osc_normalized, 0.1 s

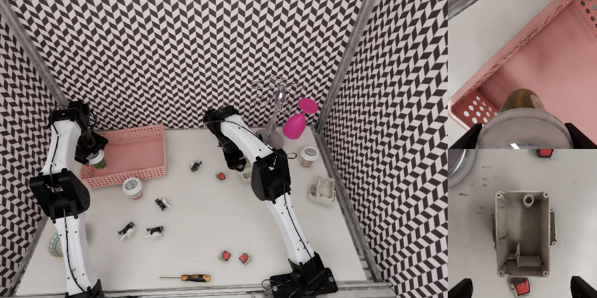R 436 -170 116, 7 -32 -94, -100 -6 -5, 89. L 511 374 133, 20 15 -97, 80 -60 7, 71. Camera -147 -36 874, 64 -9 -76, -14 -99 0

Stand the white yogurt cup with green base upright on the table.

[0.000, 0.000, 0.000, 0.000, 0.000, 0.000, -0.90, -0.002, 0.000, -0.001, 0.000, 0.000, 0.000, -0.40]
